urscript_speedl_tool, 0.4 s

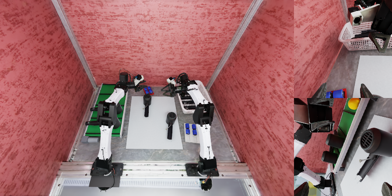R 139 699 625, -96 28 1, 27 90 35, 90. L -10 678 694, 93 19 33, 27 25 -93, 40. Camera 893, 1 78 63, 100 -1 0

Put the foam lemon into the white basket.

speedl(in_tool([0.000, 0.000, 0.000, 0.00, 0.00, 0.00]), a=5) # right
rq_move(0) # right
speedl(in_tool([-0.100, -0.139, -0.179, 0.32, -0.35, -0.37]), a=5) # left
rq_move(135) # left
